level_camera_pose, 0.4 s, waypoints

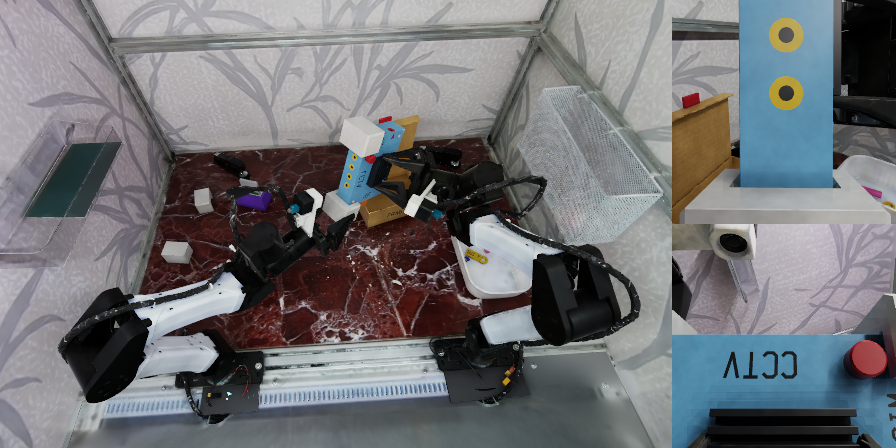R 87 517 481, -97 -21 9, 22 -95 22, 64. L -2 590 445, 75 -10 65, 65 -3 -76, 66. Camera 872, -1 82 57, 100 2 0
R522629370403479509522405522064 L499647361575490565565497424066

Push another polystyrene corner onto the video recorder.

R520633369402482505518405526022 L499636361573479565566499425025
